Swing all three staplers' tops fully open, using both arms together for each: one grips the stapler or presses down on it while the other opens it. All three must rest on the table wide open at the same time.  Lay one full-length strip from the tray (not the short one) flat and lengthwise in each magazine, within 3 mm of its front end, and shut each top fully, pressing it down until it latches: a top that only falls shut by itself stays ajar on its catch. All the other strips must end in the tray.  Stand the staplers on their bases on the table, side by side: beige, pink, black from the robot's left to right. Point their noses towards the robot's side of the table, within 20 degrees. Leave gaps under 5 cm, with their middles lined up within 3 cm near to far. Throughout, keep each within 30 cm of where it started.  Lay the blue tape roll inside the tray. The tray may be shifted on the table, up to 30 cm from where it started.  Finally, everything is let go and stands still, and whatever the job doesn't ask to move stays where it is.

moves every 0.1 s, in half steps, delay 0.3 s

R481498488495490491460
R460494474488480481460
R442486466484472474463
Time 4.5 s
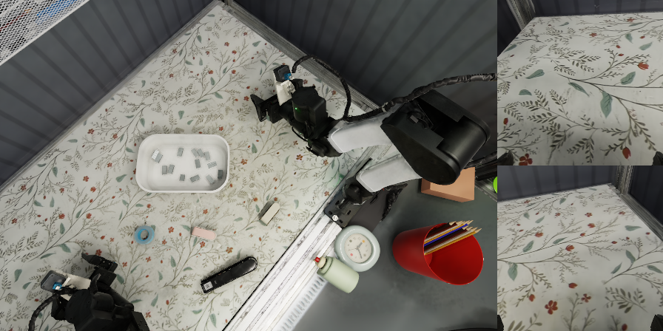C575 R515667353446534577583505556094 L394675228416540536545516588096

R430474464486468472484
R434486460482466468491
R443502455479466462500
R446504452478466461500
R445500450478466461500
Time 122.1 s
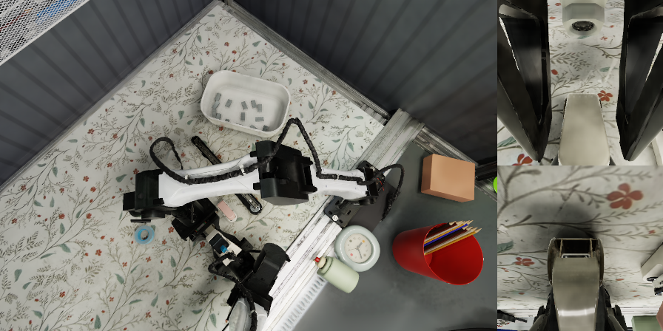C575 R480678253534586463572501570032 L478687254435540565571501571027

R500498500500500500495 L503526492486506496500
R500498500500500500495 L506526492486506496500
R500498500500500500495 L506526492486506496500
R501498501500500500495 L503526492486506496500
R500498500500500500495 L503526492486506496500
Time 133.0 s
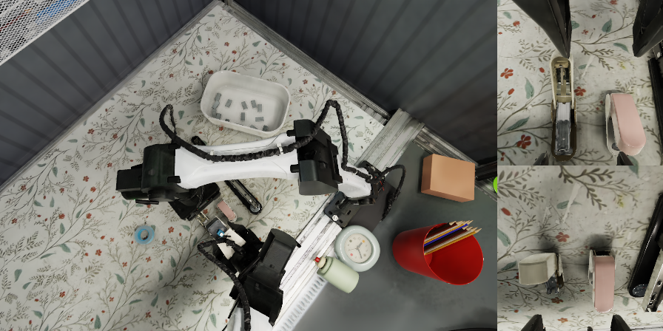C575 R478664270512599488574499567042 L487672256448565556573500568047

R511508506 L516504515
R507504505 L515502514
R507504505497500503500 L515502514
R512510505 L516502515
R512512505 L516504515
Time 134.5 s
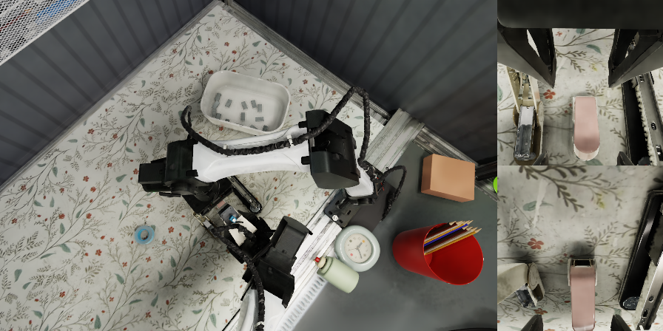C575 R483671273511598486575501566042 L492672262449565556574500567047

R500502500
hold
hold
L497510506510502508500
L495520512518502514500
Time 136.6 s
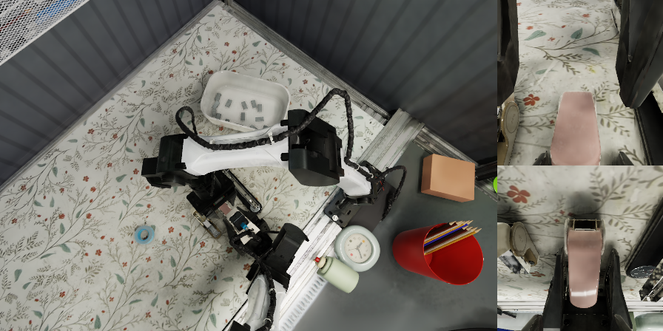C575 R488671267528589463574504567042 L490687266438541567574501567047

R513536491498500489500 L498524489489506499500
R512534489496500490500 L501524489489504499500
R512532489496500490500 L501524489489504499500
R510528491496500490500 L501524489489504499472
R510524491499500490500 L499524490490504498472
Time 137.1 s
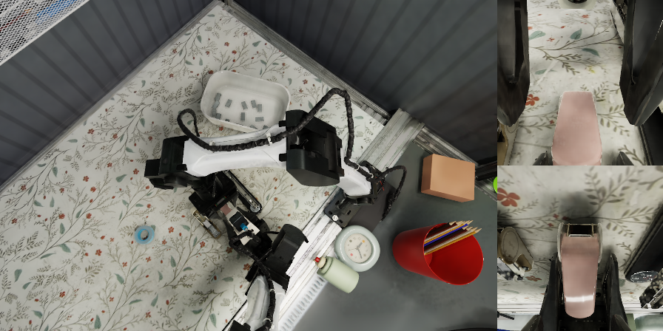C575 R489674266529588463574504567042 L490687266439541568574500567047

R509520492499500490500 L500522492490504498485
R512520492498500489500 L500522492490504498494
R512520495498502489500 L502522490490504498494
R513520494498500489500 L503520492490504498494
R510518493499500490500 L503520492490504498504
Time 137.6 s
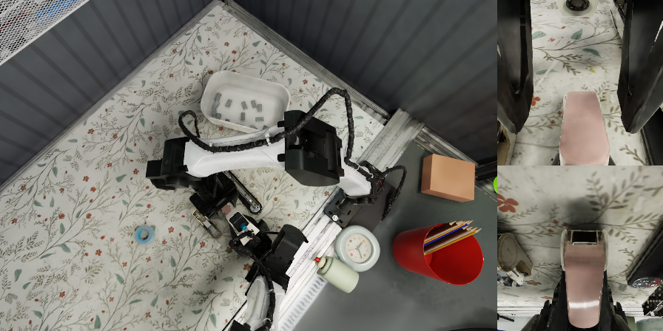C575 R489675266529588462575504566042 L490687266439540568574501567027

R509512495499500493500 L502520490490504498500
R507504496 L502524490487504498500
R504498496 L502528487487506498500
R503498497 L502528487487506498500
R501496499 L502528487487506498500
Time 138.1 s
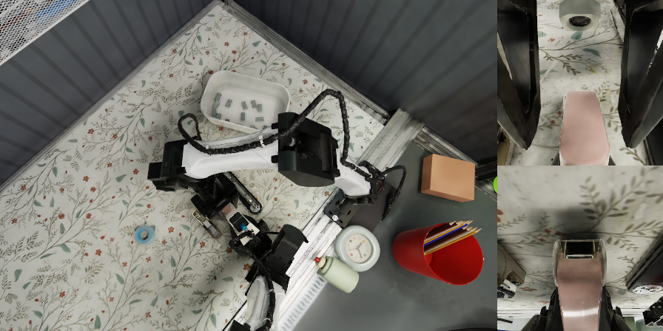C575 R490678266532587462575502566042 L490687266439540568574501567027

L502528487487504498500
L502528487487504498500
L502528487487504498500
L502528487486504499500
L502528487486504499500
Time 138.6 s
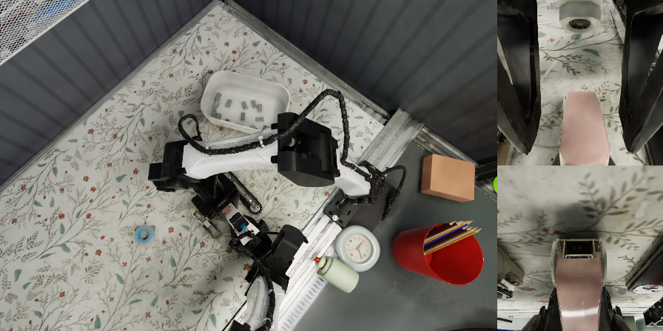C575 R491678265532586461575502566041 L490687266439540568575501567027

L501528489486504499500
L501528489486504499500
L501528489486504499500
R499498499500500500495 L502528487487504498500
R497498500500500500495 L502528487487504498500
R497500500500500500495 L502528487487504498500
R497500500500500500495 L502528487486504499500
R497500500501500501495 L501528489486504499500
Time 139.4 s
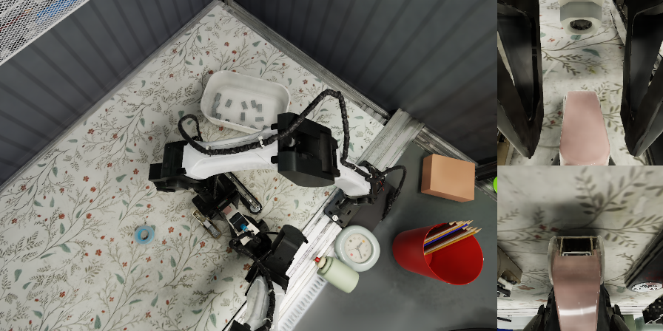C575 R491678265533586461575501566038 L490687266439540568575501567027

R497500500501500501495 L501528489486504499500
R497500500500500500495 L501528489486504499500
R499500501500502500495 L502528487487504498500
R499502501500502500495 L502528487487504498500
R501502501500502500495 L502528487486504499500
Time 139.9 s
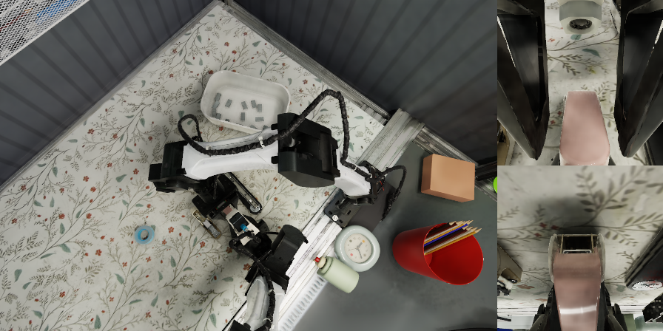C575 R491677265533586462575501567032 L490687266439540568575501567027

R501502501500500500495 L502528487486504499500
R501502501500500500495 L501528489486504499500
R501504501500500500495 L501528489486504499500
R500502500500500500495 L501528489486504499500
R500502500500500500495 L502528487487504498500
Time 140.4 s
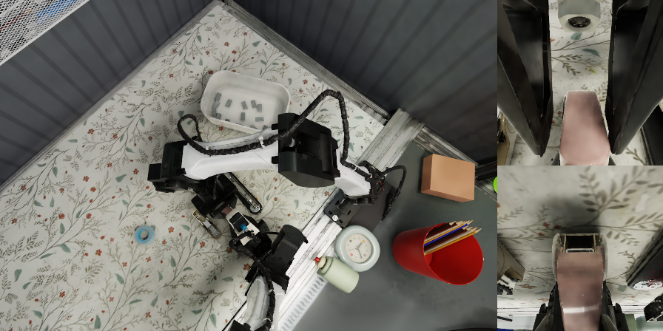C575 R491677265533586462575501566025 L490687266439540568575501567027

R499502499499500501495 L502528487487504498500
R499502499499502501495 L502528487487504498500
R499502499499500501495 L501528489486504499500
R499502499499500501495 L501528489486504499500
R497496500499502501509 L502528487486504499500
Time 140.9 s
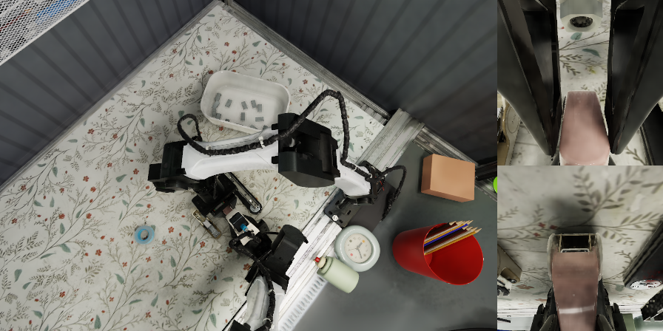C575 R491677266533586462575500567021 L490687266439540568575501567027

R496490501498502504500 L502528487486504499500
R490484507501502507500 L502528487486504499500
R485478511505502512500 L501528489486504499500
R476472519509502516500 L501528489486504499500
R466468528516502521500 L501528489486504499500
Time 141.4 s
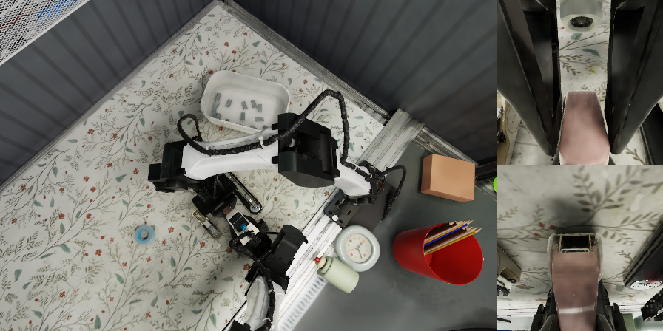C575 R491677266533586462575500567021 L490687266439540568575501567027

R457466539520502525500 L502528487486504499500
R446464548525502531500 L502528487487504498500
R438464556529502536500 L502528487487504498500
R429466564532502538500 L501528489486504499500
R423470572535502541500 L501528486486504499500
R418474579536502543500 L502528487486504499490
R424478577535504541500 L504528486486506499490
R421484579536504540500 L504528486486506499504
R419488581537504542500 L504528486486506499500
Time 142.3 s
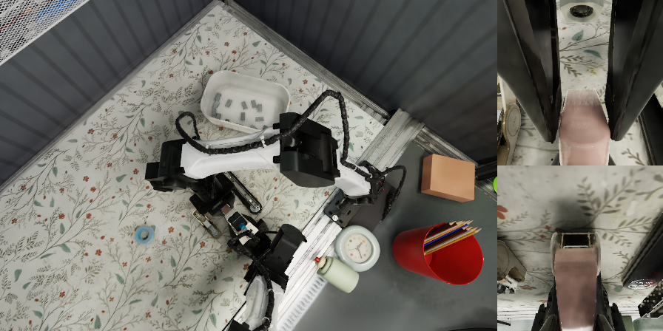C575 R489676267532588465574500567022 L489687266439540568574500567027

R419492581536504540500 L504528486486504499500
R418496582537504542500 L504528486486504499490
R416500583537504542500 L504528486486504499504
R418502582537504542500 L504528486486506499500
R416506583537504542500 L504528486486506499500
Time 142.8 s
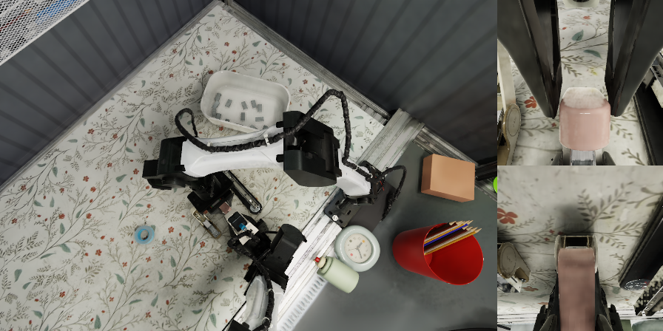C575 R488675269529590468574500567022 L489687266439540568574500567027

R416510583539504540500 L504528486486504499500
R424510577536502537500 L504528486486504499490
R437506562531502531500 L504528486486506499490
R454500544523500522500 L505528488486506499504
R469494531516500515500 L505528488486506499500
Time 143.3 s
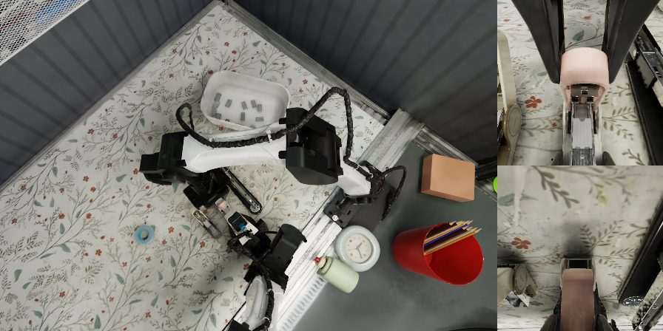C575 R482676275519595476575502566022 L489687266438540568574500567027

R475492523512500513500 L505528488486506499500
R478490520511500512500 L505528488486506499490
R479490519509502510500 L505528488486506499490
R481490517509502510500 L505528488486506499504
R484490515507502510500 L505528488486506499500
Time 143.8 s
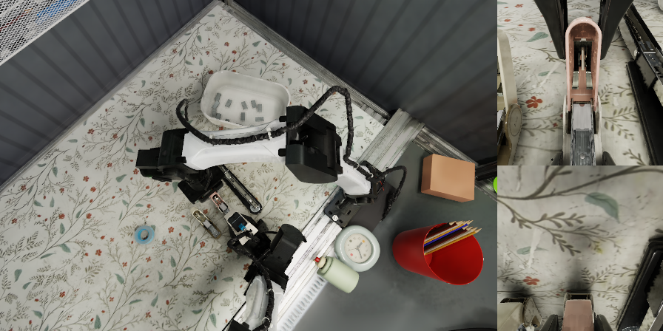C575 R479678278513597482575502567022 L489687266438540568574500567027

R485488511505500509500 L505528488486506499500
R490488507503500506500 L505528488486506499490
R493488501 L505528488486506499490
R493488501 L505528488486506499504
R494488500 L505528488486506499500
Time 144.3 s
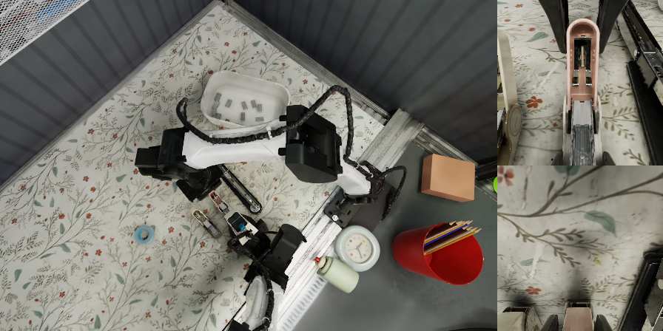C575 R477678280511598485575502566022 L489687266438540568574500567027

R494488500 L505528488486506499500
R496490498 L505528488486506499490
R496492498 L505528488486506499490
R499494499 L505528488486506499490
R499496499 L505528488486506499504
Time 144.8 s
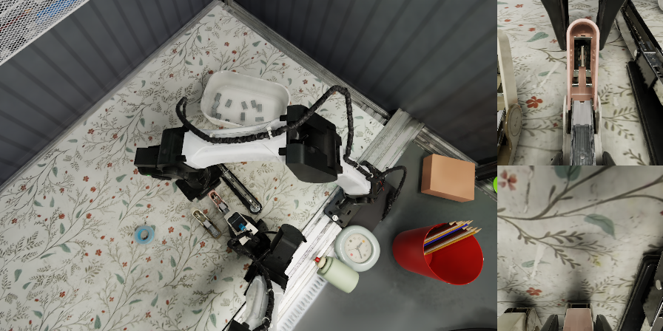C575 R477678280510598486575502566021 L489687266438540568574500567027

L505528488486506499500
L505528488486506499490
L505528488486506499490
L505528488486506499490
R500500500 L506514495493504498490
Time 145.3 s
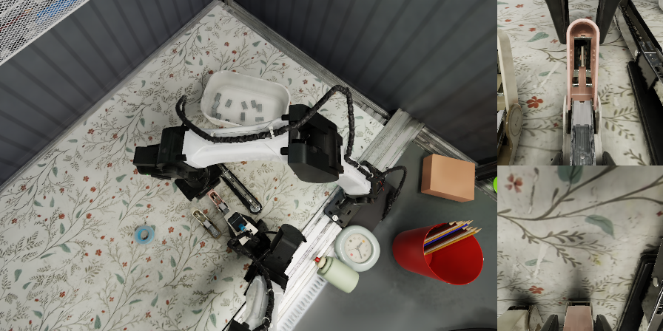C575 R476677281509599486575502567021 L489687266438540568574500568027

L506498500499502499490
R500500500500500500527 L506498500499502499521
R500500500500500500527 L506500500499502499522
R504500502501500499515 L506500500499502499515
R510504502
R510504502
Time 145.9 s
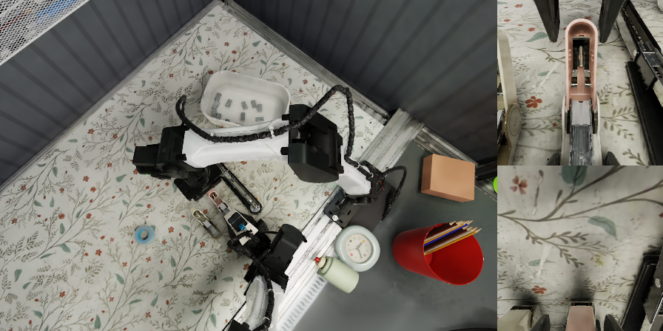C575 R475676281508599486575504566039 L489687266439540568574500567039

R510504502
R510504502
R510504502
R511484501 L504476496497500497500
R516462499 L506452492496500496500
R517446495503500497500 L511434488488500489500
R515434492504500502500 L515416489485500484500
R513448491 L516412499488498478500
R513466494506500500500 L513420502494496478500
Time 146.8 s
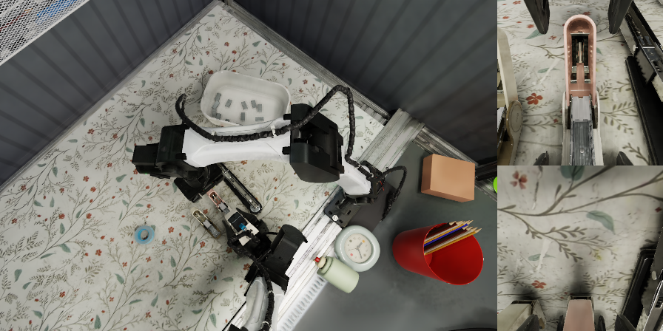C575 R476674280509599485575503566047 L489687264440544566575503566047

R509486492506498497500 L506438497495494483500
R506494492506498497500 L503448497496494487500
R505494493 L503444503499494487500
R502494496 L501436510504494486500
R500494497 L502428514508494485500
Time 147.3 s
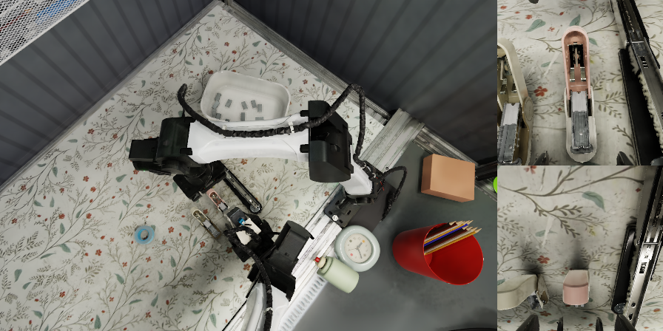C575 R478666280507599487575503566047 L493680262446560559576506564047

R500494497 L501432516511494488500
R500494497 L500438518515494492500
R499494496 L499444520516494494500
R497494497 L497444521520494495500
R499496499 L497442524520494495500
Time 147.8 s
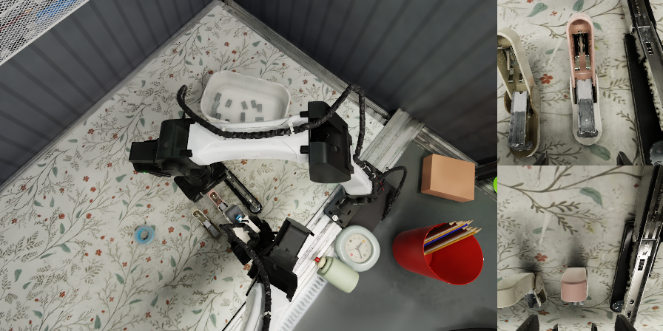C575 R479666280508599487575502566047 L493678260450568553577507564047

L499442525523494496500
L499446525521494497500
L498462518516494499500
L497482511510496502500
L494494505506498503500
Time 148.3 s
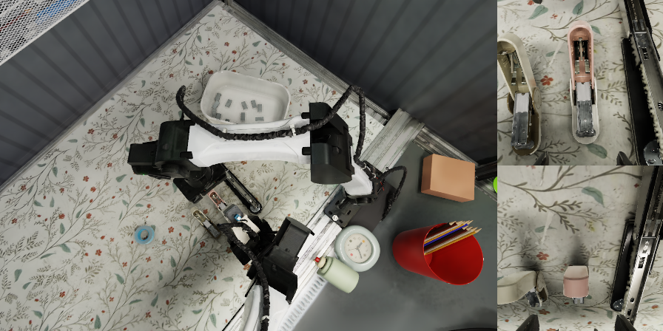C575 R478665279508599489575502566047 L494675260451568554576504565047

L496500501
hold
L497504497
L499506496
L499506496
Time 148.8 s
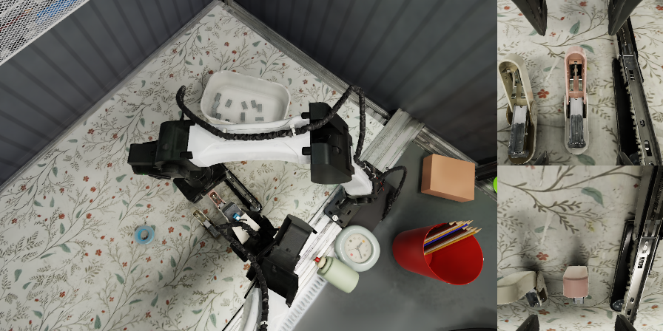C575 R478665279508599489575502566047 L493671263450565557575499566047

L499504496
L500504497
hold
hold
hold
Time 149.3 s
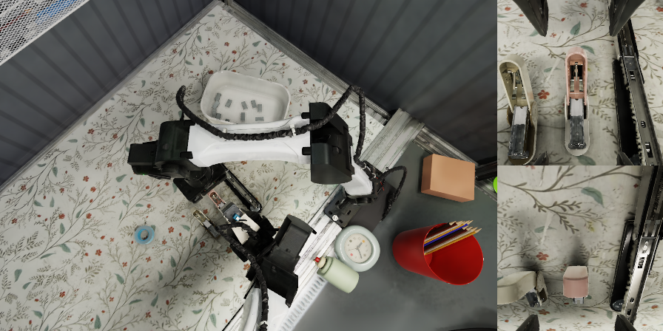C575 R478665279508599489575502566047 L493672262450565557575500566047

hold
R508510490499500499493 L501502499
R516518482496500496493 L500504500
R520524477496500496495 L501506499
R513524475 L500506500
R507520478494500500500 L501506501
R502516482 L501506501
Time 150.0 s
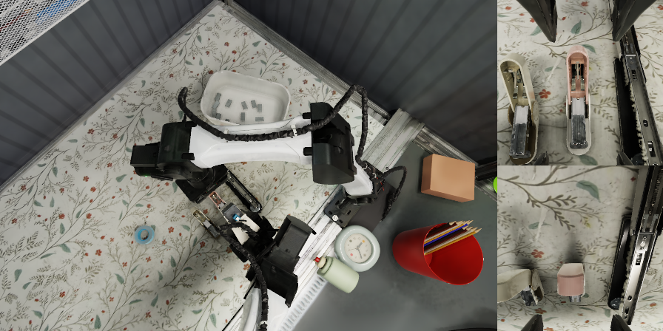C575 R481666278510599489575500567041 L493672262449565557575500566047

R501514483494502503500 L501504501
R502516482493502501500 L500504500
R503516479494500500500 L500506500
R503516479494500500500 L500506500
R501512483 L500504500
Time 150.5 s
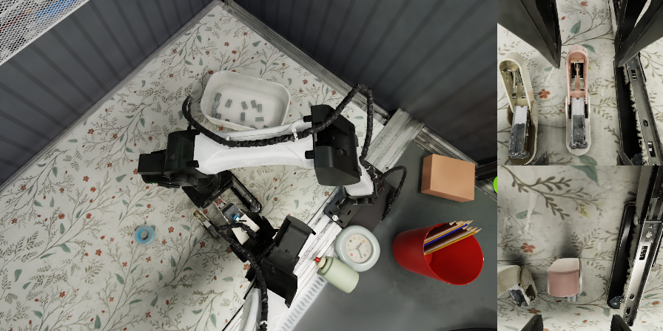C575 R483669276511599488575499567041 L493672262450565557575500566047

R499510487 L500504500
R498506491 L500504500
R498506491 L501504499
R498506491 L500504500
R498506491 L500504500
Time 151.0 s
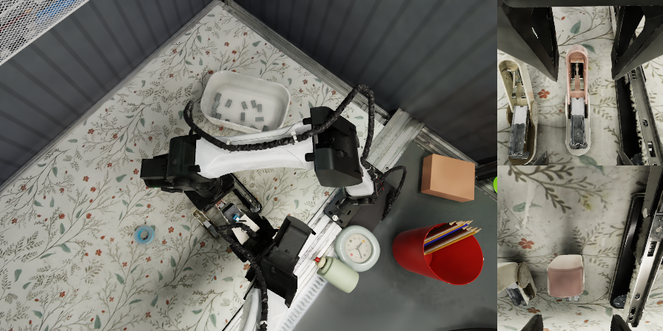C575 R484670275512598487574500567041 L493672262450565557575500566047

R499506493 L500504500
R500504494 L500504500
R500504497
hold
hold
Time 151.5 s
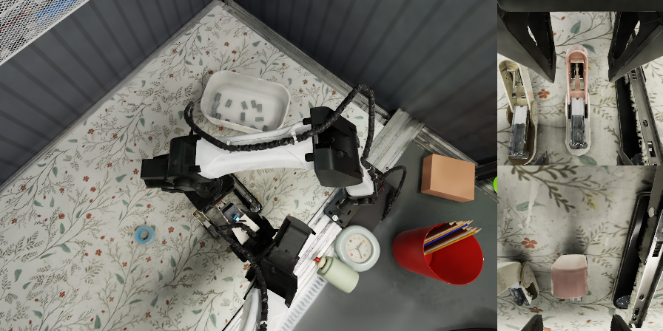C575 R484671274512598486575501567041 L493672262450565557575500566047

hold
hold
hold
hold
hold
L497510506507498507500
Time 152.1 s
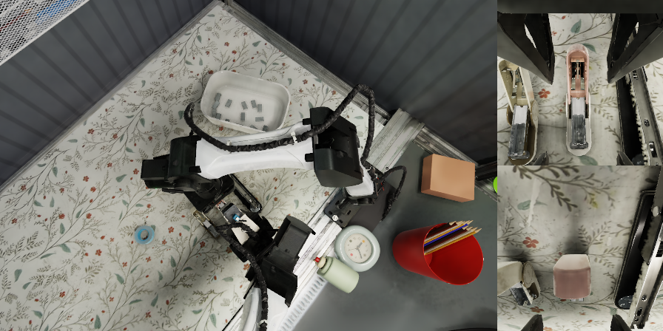C575 R484671273511598485575501567041 L493673262450565557575500566047

L492518512516498515500
R506504492492500491500 L485526516524496524500
R512506484482498484500 L483522520530496527500
R518508478474498475500 L487506528534496526500
R520512477470496470500 L491494529537496523500
R524516476468496467500 L497500524529498517500
R527514479469496466500 L502512514521498511500
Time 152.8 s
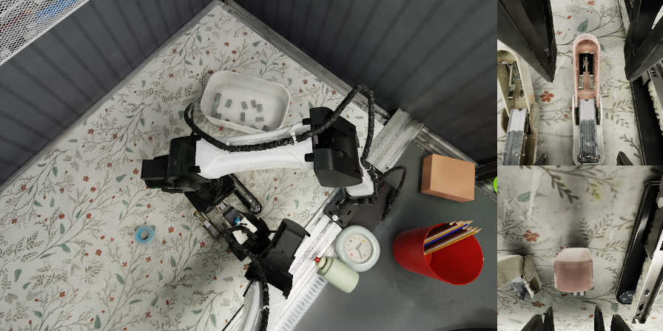C575 R484670272513597482575502566041 L490680263443556560574504567047

R523508484473498470500 L505522506511500506500
R521506487479498476500 L506530500506500503500
R519504494484498482500 L504530499
R514502498488500487500 L504530496503502503500
R508504503492500488500 L505526493
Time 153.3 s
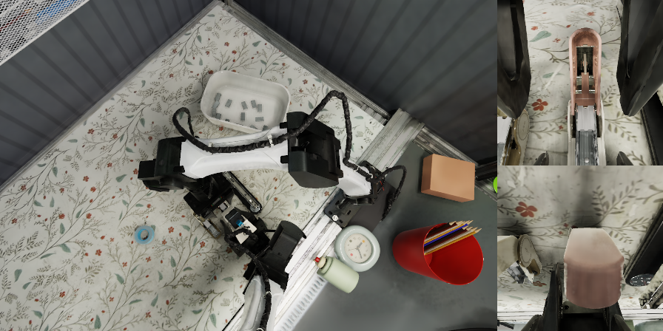C575 R487672267528590467573502568041 L488687265439546564574503568047

R507514502493500490500 L505524490494504503500
R508524500495500491500 L505524490490504501500
R510526502496500490500 L505524490490504501500
R511530501496500490500 L506524489490504501500
R510532499496500493500 L506524489490506501500
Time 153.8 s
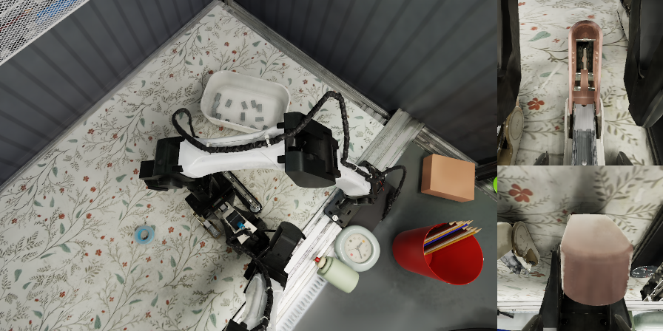C575 R488672266530588464573503568041 L488687266437542566573500569047

R509534498496500493500 L505524490489506499500
R507530496496500493500 L505524490489506499500
R503526497496500496500 L506524489489506499500
R504522499496500493500 L505524490489506499473
R506520500496502493500 L505522490490504498473
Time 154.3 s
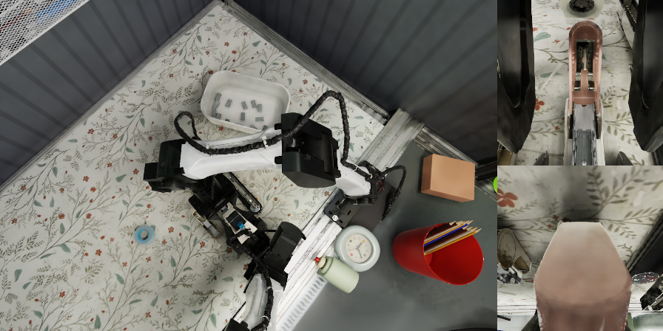C575 R489675266531588464573502568041 L488687266437541566573500569047

R506516500496502493500 L505522490490504498485
R506516500496500493500 L505522490490504498493
R506516500496500493500 L505522490490504498493
R506514500496500493500 L505522490490504498493
R506514500496500493500 L506522492490504498490
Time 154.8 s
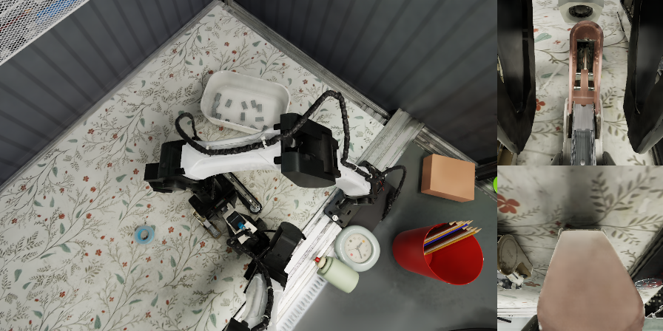C575 R489676266531588464573503568041 L488687266437540566573501569027

R506510500497500494500 L506522492490504498490
R504504502 L506526489487506498504
R504498502 L505528488487506498500
R503498503 L505528488487506498490
R503498503 L505528488487506498490
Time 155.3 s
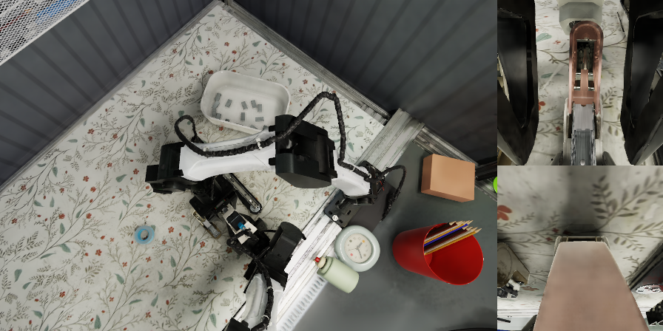C575 R489678265533587462573502568041 L488687266437540566573501569027

R503498503 L505528488487506498504
R504498502 L505528488487506498500
L505528488487506498490
L505528488487506498490
L505528488487506498504
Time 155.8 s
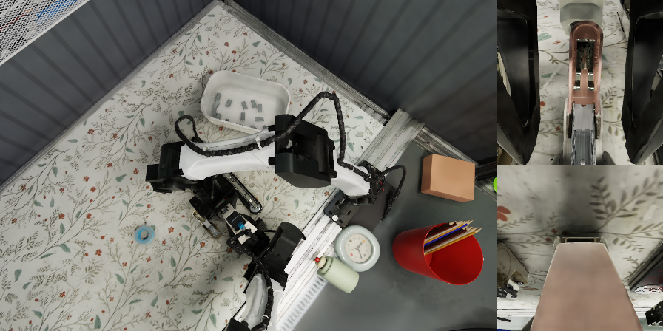C575 R490678265533586462573502568041 L488687266437540566573501569027

L505528488486506496500
R500500500501500499495 L505528488486506496490
R500500500501500499495 L505528488486506496490
R500500500500500500495 L505528488486506496504
R499500501501500501495 L505528488486506496500
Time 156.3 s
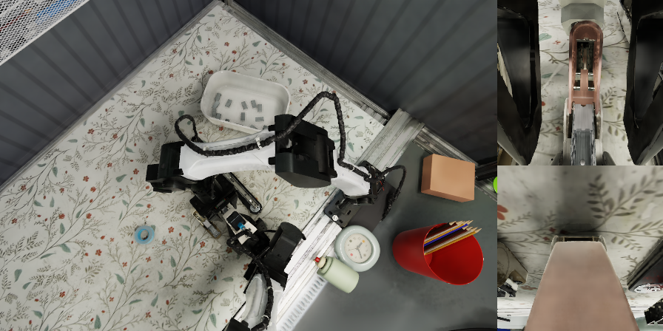C575 R490678265533586462573502568041 L488687266437540566573501569027

R497500500501500501495 L505528488487506498490
R497500500501500501495 L505528488487506498490
R497500500501500501495 L505528488486506496504
R497500500501500501495 L505528488486506496500
R497500500501500501495 L505528488486506496500
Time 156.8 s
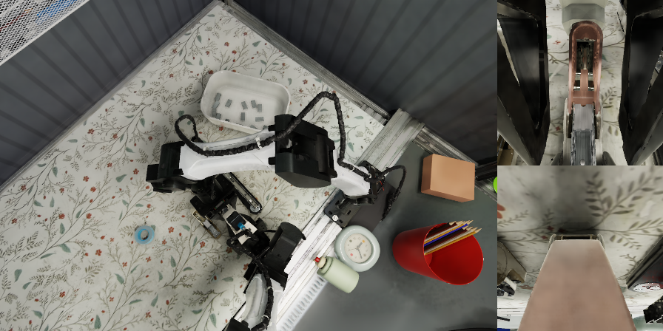C575 R490678265534586462573501568033 L488687266437540566573501569027

R499500501501500501495 L505528488486506496490
R499500501501500501495 L505528488486506496490
R499500501501500501495 L505528488486506496504
R499500501501500501495 L505528488486506496500
R499500501501500501495 L505528488486506496500
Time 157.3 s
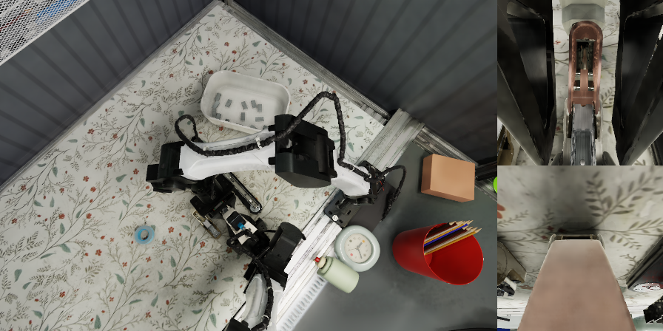C575 R490678265534586462573501568026 L488687266437540566573501569027

R499500501500500500495 L505528488486506496490
R499500499500500500495 L505528488486506496490
R499500499500500500495 L505528488486506496504
R499500499500500500495 L505528488486506496500
R497500500500500500495 L505528488486506496500
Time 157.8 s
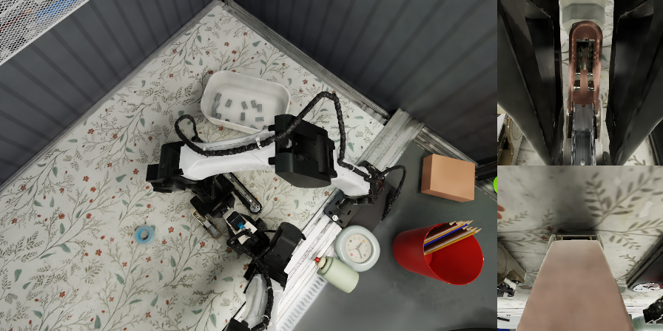C575 R490678265534586462573501568019 L488687266437540566573501569027

R499500501500500500495 L506528489486506496490
R499500501500500500495 L505528488486506496490
R497500500500500500495 L505528488486506496504
R499500499500500500495 L505528488486506496500
R499500499500500500495 L505528488486506496500
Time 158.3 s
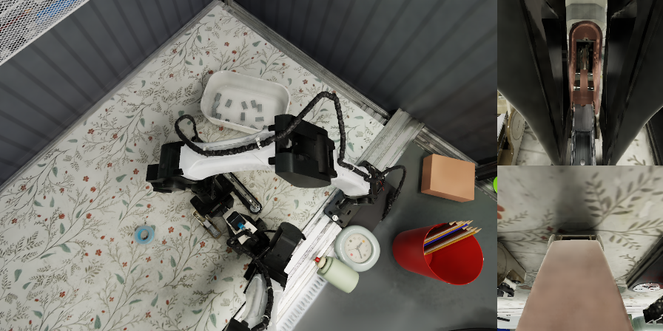C575 R490678265534586462573501568012 L488687266437540566573501569027

R499500501500500500495 L505528488486506496490
R499500501500500500496 L505528488486506496490
L505528488486506496504
L505528488486506496500
L505528488486506496500
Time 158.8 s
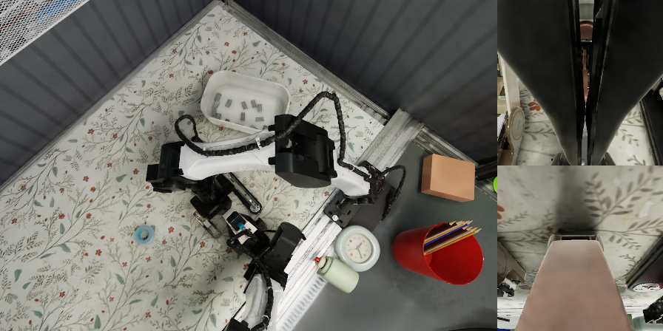C575 R490678265534586462573501568000 L488687266437540566573501569027

R500494500500500500509 L505528488486506496500
R497488500500500503500 L505528488486506496500
R493482507503500506500 L505528488486506496490
R489478512507500507500 L505528488486506496490
R482474519511502512500 L505528488486506496504
R479472527515502516500 L505528488486506496500
